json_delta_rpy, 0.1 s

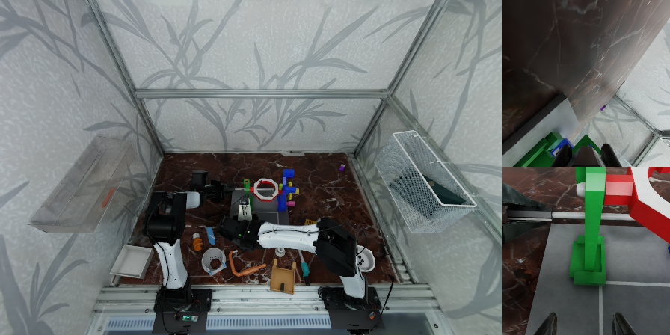R 288 79 106, 82 -2 -58, 0 -100 2, 43. L 452 160 55, 49 -69 -52, 72 -2 70, 22. Camera -111 61 894, 64 -1 -77, -1 -100 0

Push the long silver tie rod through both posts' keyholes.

{"left": {"position": {"x": -0.1, "y": -2.7, "z": 0.0}, "grip": 0.00}}
